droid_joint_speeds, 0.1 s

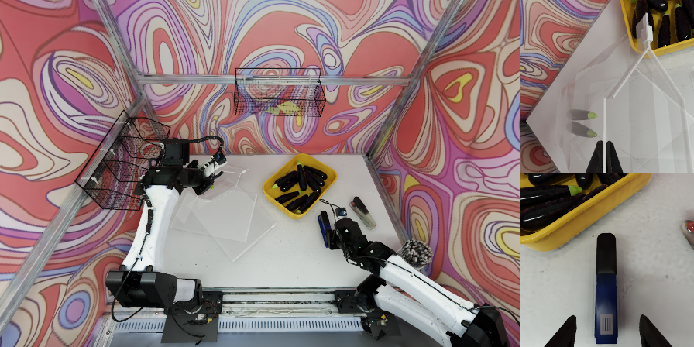R joints 34 45 24 -29 21 21, 226 -225 96, 69 4 -72, 7 -100 1, 56. L joints -2 78 88 -61 19 51, 341 241 300, 59 -34 -73, -75 -58 -33, 1. Camera -137 73 892, 64 -1 -77, -1 -100 0

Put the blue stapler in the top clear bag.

[0.01, 0.27, -0.67, 0.95, 0.00, 0.01, 0.37, 0.00, 0.00, 0.00, 0.00, 0.00, 0.00, 0.99]
